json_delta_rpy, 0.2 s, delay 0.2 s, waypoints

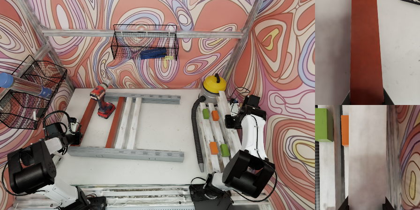R 274 -458 184, 42 -12 -90, -16 -99 5, 34. L 377 393 35, 63 -11 -77, -17 -99 0, 30. Camera -118 -16 872, 63 -8 -77, -12 -99 1

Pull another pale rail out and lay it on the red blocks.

{"right": {"position": {"x": -7.9, "y": -33.3, "z": -4.0}, "rotation": {"roll": 1.0, "pitch": 0.0, "yaw": 1.6}, "grip": 0.00}, "left": {"position": {"x": -4.4, "y": -3.5, "z": -6.0}, "rotation": {"roll": -1.0, "pitch": 1.8, "yaw": 0.8}, "grip": 0.00}}
